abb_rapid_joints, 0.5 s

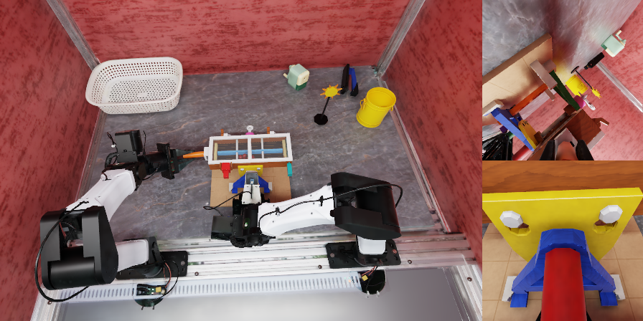R joints 83 108 62 -37 59 83, 188 8 68, 86 -6 -51, -7 -100 0, 14. L joints 4 73 33 -8 54 -90, 293 185 123, 44 -78 -44, 75 4 66, 16. Camera -133 34 831, 49 0 -87, -5 -100 -2
T_ROB_R: MoveAbsJ [82.6,107.7,61.9,-36.7,58.8,83.1], vmax, fine, tool0;
T_ROB_R: g_MoveTo 14.3;
T_ROB_L: MoveAbsJ [3.7,73.3,33.1,-7.7,54.1,-90.2], vmax, fine, tool0;
T_ROB_L: g_MoveTo 16.1;

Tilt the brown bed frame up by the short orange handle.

T_ROB_R: g_MoveTo 0.0;
T_ROB_L: MoveAbsJ [3.7,73.3,32.8,-7.0,54.1,-90.2], vmax, fine, tool0;
T_ROB_L: g_MoveTo 0.0;
